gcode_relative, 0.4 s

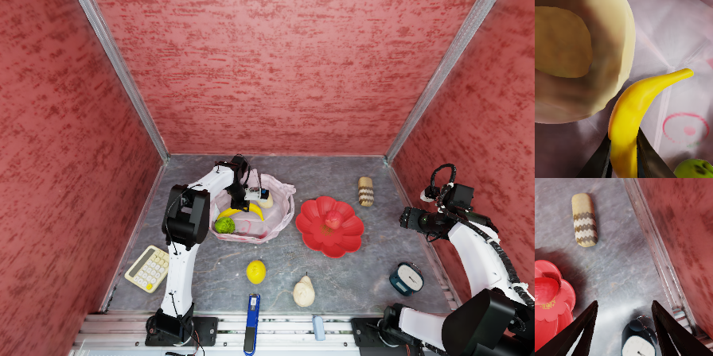R 291 -434 150, 45 -16 -88, -34 -94 0, 66. L 426 142 19, -1 -26 -97, -100 1 1, 25. Camera -51 59 798, 63 0 -77, 0 -100 1

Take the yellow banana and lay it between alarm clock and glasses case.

T1 G91 G1 X-1.7 Y14.6 Z14.8 A4.4 B-1.6 C0.8 S66.0
T2 G91 G1 X-0.8 Y-6.2 Z51.3 A0.0 B0.1 C0.0 S20.3
